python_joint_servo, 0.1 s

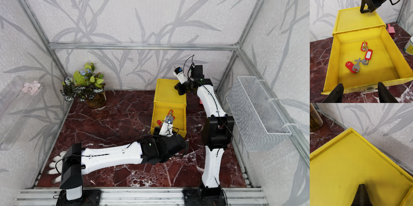R joints 4 122 118 -44 -28 -26, 555 -194 233, 57 50 -65, 65 -76 -3, 0. L joints -74 109 94 -35 -53 -37, 257 -112 243, 87 -16 -46, -23 -97 -9, 56. Camera -108 -49 898, 63 -1 -78, 0 -100 1
right.servo_j([0.073, 2.131, 2.065, -0.775, -0.494, -0.446])
right.gripper.move(0.000)
left.servo_j([-1.291, 1.901, 1.645, -0.610, -0.930, -0.650])
left.gripper.move(0.056)

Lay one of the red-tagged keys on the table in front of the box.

right.servo_j([0.073, 2.155, 2.055, -0.775, -0.471, -0.442])
left.servo_j([-1.208, 1.900, 1.793, -0.787, -0.614, -0.531])
